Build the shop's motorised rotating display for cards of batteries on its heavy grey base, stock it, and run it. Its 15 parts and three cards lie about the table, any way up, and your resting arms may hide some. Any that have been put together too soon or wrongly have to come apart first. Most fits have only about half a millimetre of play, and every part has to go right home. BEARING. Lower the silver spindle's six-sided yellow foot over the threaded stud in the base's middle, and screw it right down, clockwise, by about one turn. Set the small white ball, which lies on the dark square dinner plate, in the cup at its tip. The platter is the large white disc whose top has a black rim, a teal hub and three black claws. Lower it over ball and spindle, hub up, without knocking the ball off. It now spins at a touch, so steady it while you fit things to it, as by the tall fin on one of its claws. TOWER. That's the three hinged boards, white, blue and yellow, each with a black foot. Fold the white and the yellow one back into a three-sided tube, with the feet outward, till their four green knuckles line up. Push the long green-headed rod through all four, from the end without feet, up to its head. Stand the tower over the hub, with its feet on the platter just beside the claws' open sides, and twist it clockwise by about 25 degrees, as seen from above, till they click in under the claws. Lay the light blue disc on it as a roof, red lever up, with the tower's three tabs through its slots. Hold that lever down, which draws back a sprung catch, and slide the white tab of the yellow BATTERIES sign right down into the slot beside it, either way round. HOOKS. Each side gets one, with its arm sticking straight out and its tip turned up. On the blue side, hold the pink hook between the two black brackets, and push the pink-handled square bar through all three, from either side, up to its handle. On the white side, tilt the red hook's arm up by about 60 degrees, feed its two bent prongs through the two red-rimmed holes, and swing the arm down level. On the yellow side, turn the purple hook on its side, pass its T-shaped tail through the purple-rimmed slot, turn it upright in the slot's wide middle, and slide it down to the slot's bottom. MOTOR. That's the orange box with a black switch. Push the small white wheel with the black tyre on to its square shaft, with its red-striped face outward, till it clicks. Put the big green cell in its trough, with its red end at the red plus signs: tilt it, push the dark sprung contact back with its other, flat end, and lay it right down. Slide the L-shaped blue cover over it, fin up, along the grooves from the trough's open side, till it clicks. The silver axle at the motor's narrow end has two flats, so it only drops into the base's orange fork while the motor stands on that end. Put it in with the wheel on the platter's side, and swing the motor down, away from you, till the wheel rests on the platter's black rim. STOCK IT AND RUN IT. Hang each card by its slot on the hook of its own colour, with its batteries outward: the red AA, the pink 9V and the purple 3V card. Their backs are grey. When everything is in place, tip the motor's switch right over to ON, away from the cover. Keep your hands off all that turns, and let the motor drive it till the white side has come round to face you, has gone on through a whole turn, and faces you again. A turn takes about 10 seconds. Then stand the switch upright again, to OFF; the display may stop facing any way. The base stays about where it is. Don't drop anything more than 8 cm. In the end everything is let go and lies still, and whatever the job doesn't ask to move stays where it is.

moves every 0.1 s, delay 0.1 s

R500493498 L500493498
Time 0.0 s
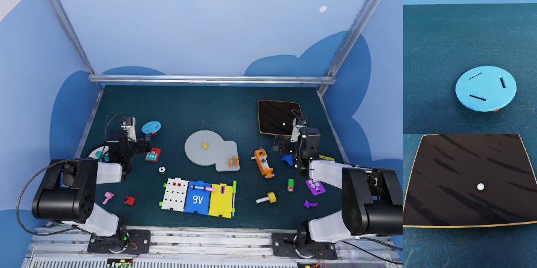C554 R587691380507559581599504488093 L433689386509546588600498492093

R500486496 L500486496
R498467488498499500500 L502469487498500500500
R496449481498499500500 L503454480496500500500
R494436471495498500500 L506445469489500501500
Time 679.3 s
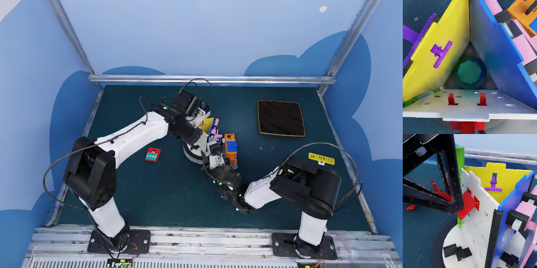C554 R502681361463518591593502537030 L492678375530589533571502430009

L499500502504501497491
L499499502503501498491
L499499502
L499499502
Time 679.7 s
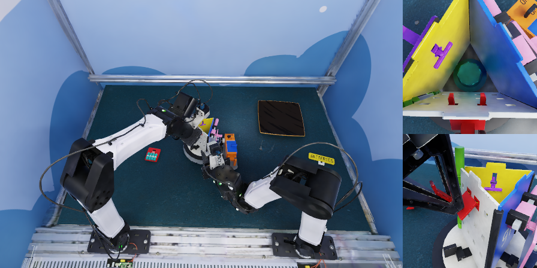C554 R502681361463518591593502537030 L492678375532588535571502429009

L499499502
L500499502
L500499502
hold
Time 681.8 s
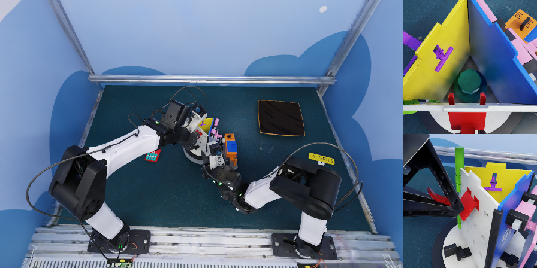C554 R502681361463518591593502537030 L492679376542579544570502429009

L500500501505500495491
L500500501505500495491
L500500501506500495491
L500500501505500495491
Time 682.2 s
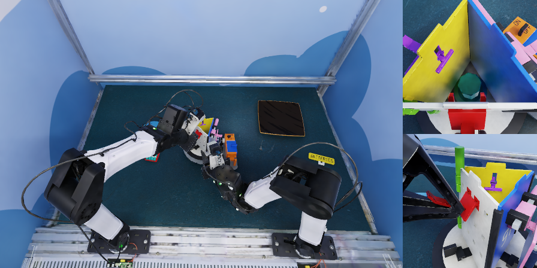C554 R502681361463518591593502537030 L493679376547574548570503428009

L500500501505500495491
L500499500503500496491
L500499500503500497491
hold
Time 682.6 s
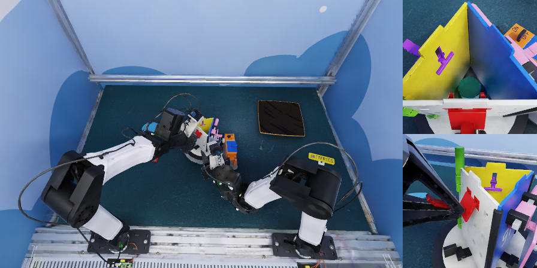C554 R502681361463518591593502537030 L493680376550569551570503428009

hold
hold
hold
hold
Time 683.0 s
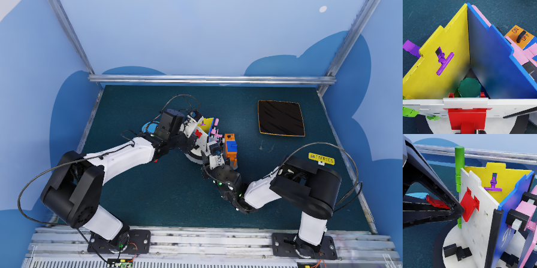C554 R502681361463518591593502537030 L493680376551568552570503428009

L500499500501499499491
L500500500503499497491
L500500500505500495491
L500501501506500494491
L500501501506500493491
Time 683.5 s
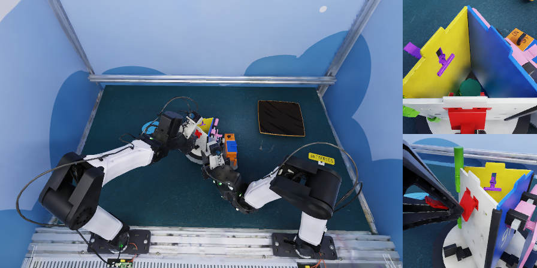C554 R502681361463518591593502537030 L492680376553565555570504428009

L501501502507500492491
L502501501507500492491
L502501501507500492491
L502501502507500492491
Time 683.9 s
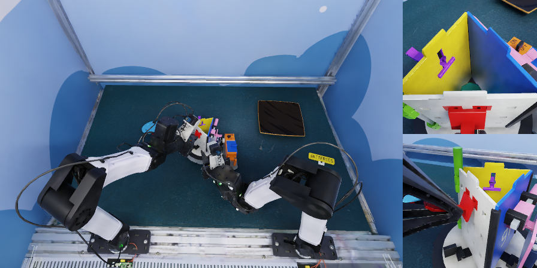C554 R502681361463518591593502537030 L492680376558556559570504428009

L502501502507500492491
L502501503508500492491
L503501505508500491491
L503502505508500491491
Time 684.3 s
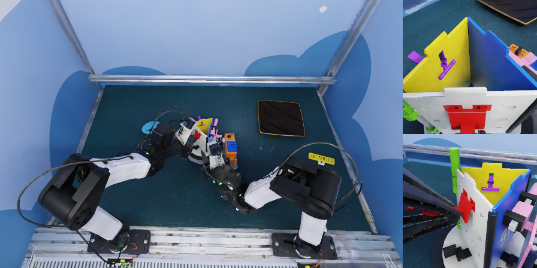C554 R502681361463518591593502537030 L492680375562547563570504429009

L503502505508500491491
L503502504508500491491
L503502504508500492491
L503502503507500492491
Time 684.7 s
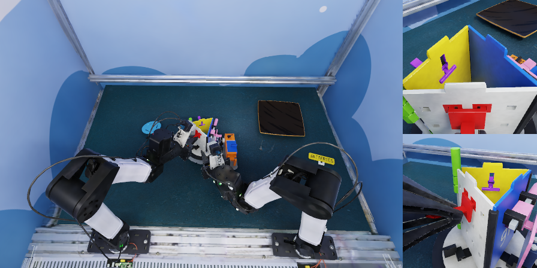C554 R502681361463518591593502537030 L493681376565536566570504429009

L502502503505500494491
L501502502503500495491
L501503502502500497491
L501503501
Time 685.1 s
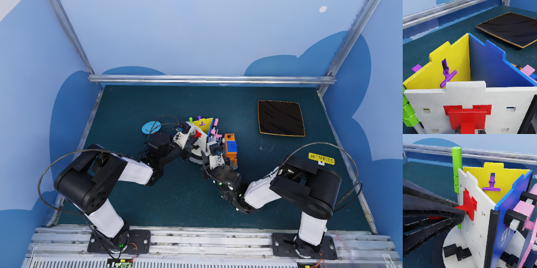C554 R502681361463518591593502537030 L493680377567529568570504429009

L501503501
L501503501
L501503501
L501503501
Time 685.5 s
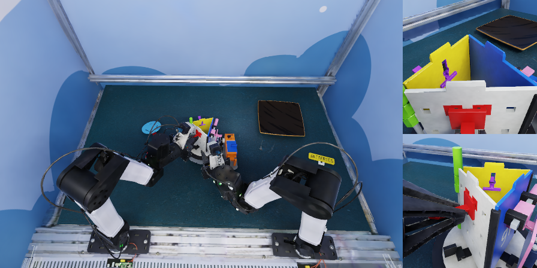C554 R502681361463518591593502537030 L493680377568527568570504429009

L500503500
L500503500
L500503500
L500503500
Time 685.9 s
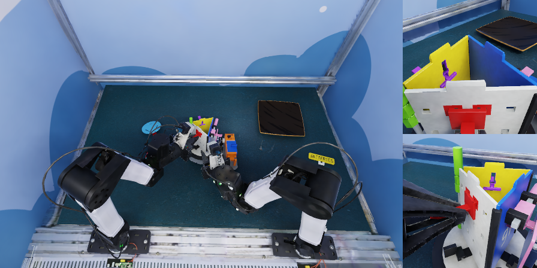C554 R502681361463518591593502537030 L493681377568526568570504429009

L500503500
L500503500
L500503500
L500503500
L501502499499500501509
L502502498
L502501498500500501514
L501500498500500501511
L500500499500500501510
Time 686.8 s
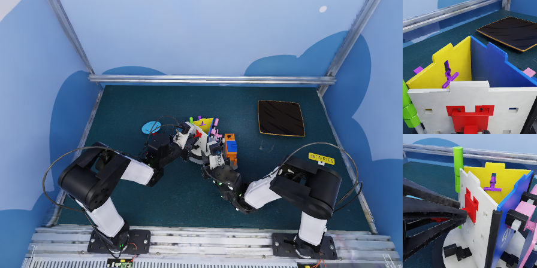C554 R502681361463518591593502537030 L493680377568526569571504429018

L501501498
L500501498
L499501497500500501500
L497500495
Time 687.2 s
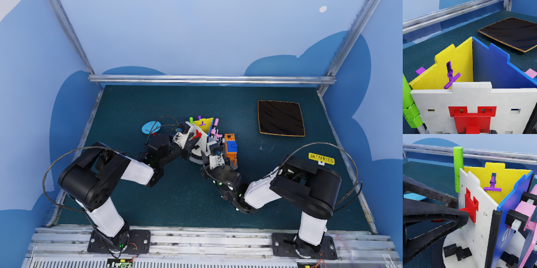C554 R502681361463518591593502537030 L493680377567526569571504430024

L495499492
L490498486
L487494483
L490492485
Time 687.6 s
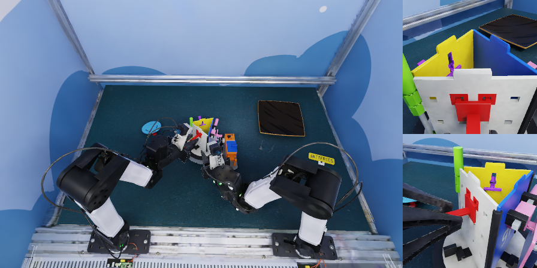C554 R502681361463518591593502537030 L491681376566527570572504430024

L492493486
L493497487
L493499486498502502500
L494500486498502502500
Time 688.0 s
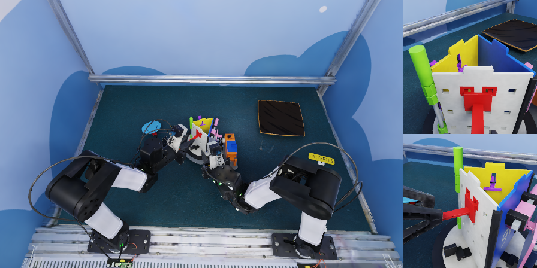C554 R502681361463518591593502537030 L487678373566524571573505432024

L495502486497502502500
L497504488497503503500
L497504488497503503500
L496504488498503502500
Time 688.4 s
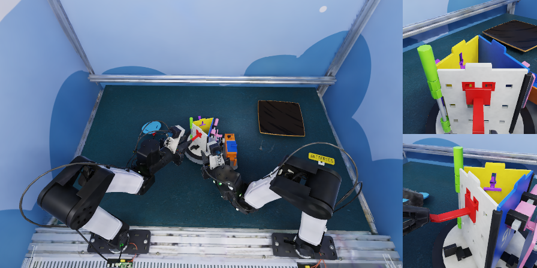C554 R502681361463518591593502537030 L486677371565524572573505432024

L497504488498503502500
L499504490498503502500
L501502492498503502500
L501502492498503502500
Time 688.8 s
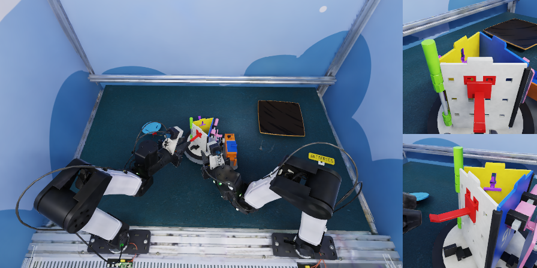C554 R502681361463518591593502537030 L484677370565525572573504432024

L501503492498503502500
L501503492498503502500
L501504494499503502500
L501504495499503502500
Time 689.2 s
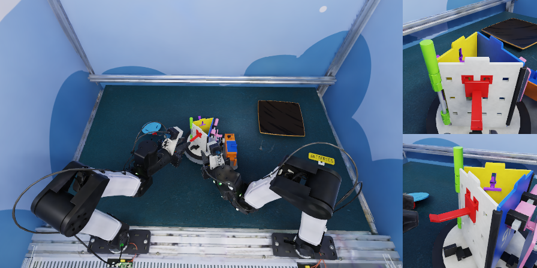C554 R502681361463518591593502537030 L484677369566526571573504431024

L501503497
hold
hold
hold
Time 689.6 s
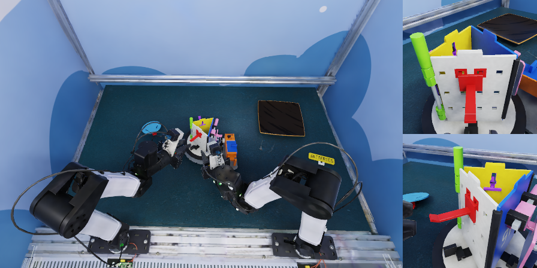C554 R502681361463518591593502537030 L485678368567528569571504430024

hold
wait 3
L498499501498498500500
L496499501496498501500
L488500502490495504507
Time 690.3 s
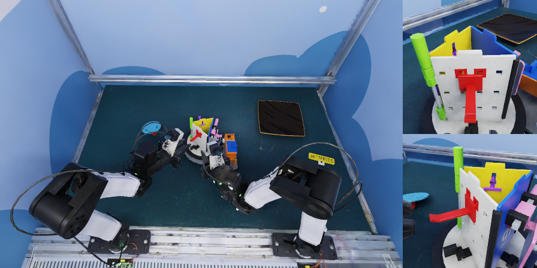C554 R502681361463518591593502537030 L484678368567528569571504430024

L482501504484492507507
L475503505476489510512
L469510504468486513508
L460526500459483517514
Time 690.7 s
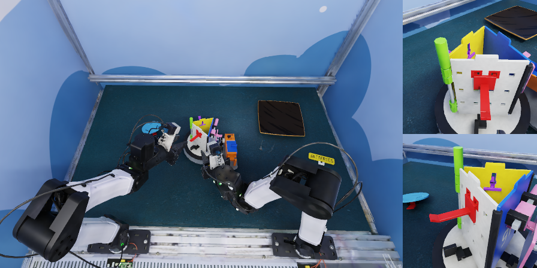C554 R502681361463518591593502537030 L480673370561538569575502434036

L454539495453481520510
L450549489449480522514
L448554485446480522509
L446557481446479522508
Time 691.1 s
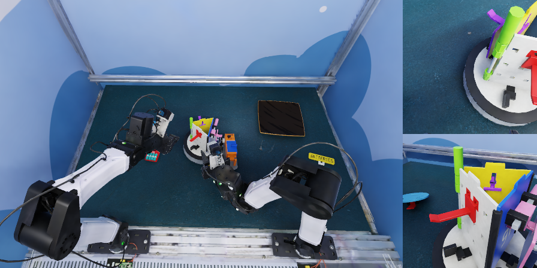C554 R502681361463518591593502537030 L468677375540570559585494448054

L445555478447479522500
L449552477451480521500
L453549476454482520500
L463537477464486517500
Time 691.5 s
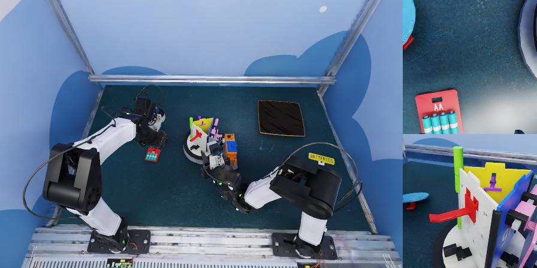C554 R502681361463518591593502537030 L453693375515596524595493469059

L472526479473490513500
L482512482483493509500
L489505486489496506500
L493503489492497505500
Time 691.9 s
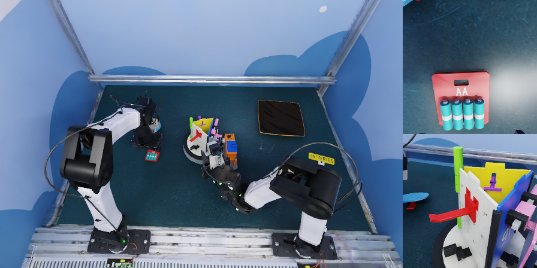C554 R502681361463518591593502537030 L446700373503600504598498478059

L494504492494497504500
L495503493494497504500
L495503494495497504500
L496503495495498503500
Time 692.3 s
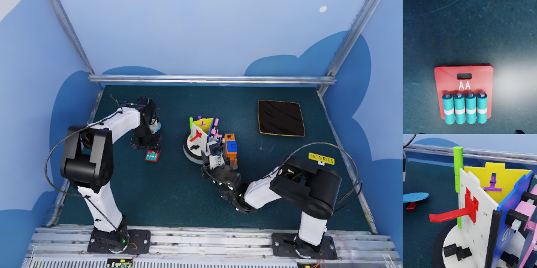C554 R502681361463518591593502537030 L445700371502600501598499479059

L497503495497499502500
L499502497
hold
hold
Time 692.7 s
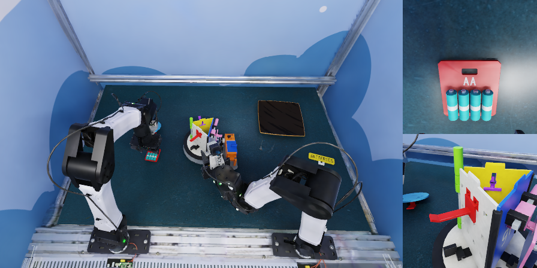C554 R502681361463518591593502537030 L444701370499600498598500481059

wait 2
L501505500
L501509500
L501515500
L500518500
L500518500
L500514502
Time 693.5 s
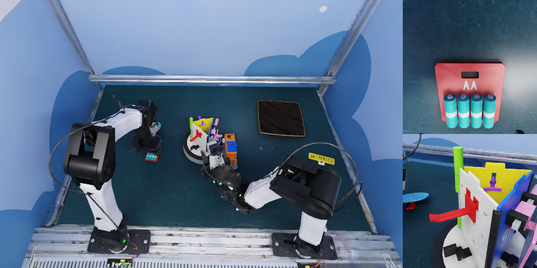C554 R502681361463518591593502537030 L444704370499600497598501481059

L500512503
L501511503
L501512502
L501511501
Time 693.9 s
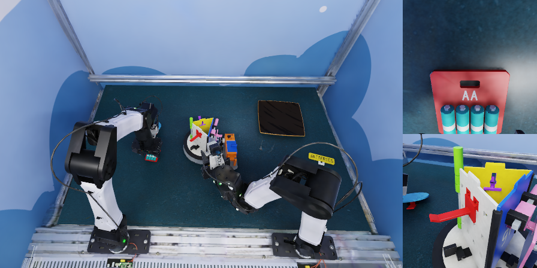C554 R502681361463518591593502537030 L444707370499600497598501481059

L500510501
L500509501
L500507502
L501505501
